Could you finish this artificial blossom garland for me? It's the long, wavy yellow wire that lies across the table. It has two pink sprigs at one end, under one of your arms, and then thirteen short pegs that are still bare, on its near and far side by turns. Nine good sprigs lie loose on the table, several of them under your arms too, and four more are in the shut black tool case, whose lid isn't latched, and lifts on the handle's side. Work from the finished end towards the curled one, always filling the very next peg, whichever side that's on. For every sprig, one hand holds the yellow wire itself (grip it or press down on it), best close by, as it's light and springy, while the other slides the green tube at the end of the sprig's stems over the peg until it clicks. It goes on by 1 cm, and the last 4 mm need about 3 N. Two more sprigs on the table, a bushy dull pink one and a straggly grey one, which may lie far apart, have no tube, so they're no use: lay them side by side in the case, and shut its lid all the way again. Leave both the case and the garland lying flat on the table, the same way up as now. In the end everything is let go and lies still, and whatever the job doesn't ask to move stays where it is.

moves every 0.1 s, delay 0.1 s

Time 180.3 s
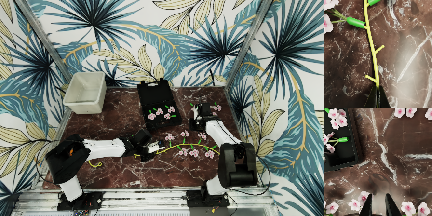C553 R550703370485588544599514504020 L498718332553583515525502403004

R522504520496498498500 L501499498
R521504518496497498500 L501500498499502500516
R522505520496497497500 L501500499500502500516
R527504527496497497500 L502500499500502499513
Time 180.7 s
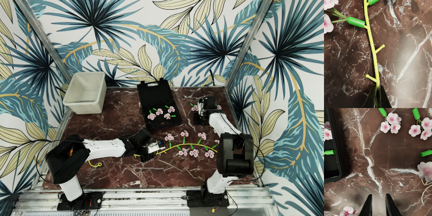C553 R558703378489589544599510504020 L497719332552584515525502403012

R522506520496498498500 L505498501500502497500
R523506518496498498500 L504492501500502497500
R524507519496498497500 L504486501501502497500
R529506526496498497500 L505481499500502498500
